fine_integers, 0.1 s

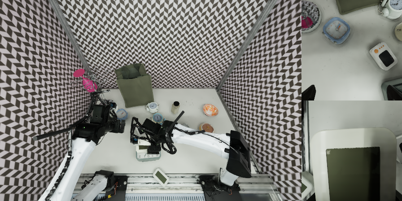R 168 81 119, 1 33 -94, 100 7 3, 69. L 264 268 209, 55 -8 -83, -14 -99 0, 92. Camera -42 65 794, 63 1 -78, 0 -100 -1
16814,8107,11878,-19631,-21273,-3704,6924,26428,26830,20935,29592,-2140,9059,9243

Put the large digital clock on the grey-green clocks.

16030,8280,10832,-19226,-21466,-3207,9280,26440,26829,20945,29595,-2127,9055,9280
